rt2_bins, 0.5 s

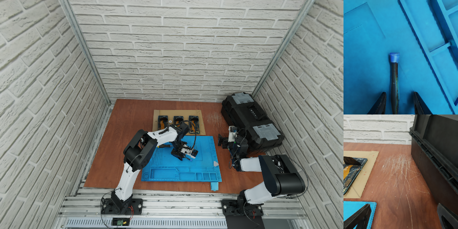R 382 -296 89, 93 -1 -37, 1 -100 6, 94. L 269 -10 19, -19 -31 -93, -89 46 3, 39. Camera -123 71 894, 64 -1 -77, 1 -100 2

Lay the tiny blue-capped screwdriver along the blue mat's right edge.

0 128 128 128 128 128 128 0 130 127 143 128 127 129 255
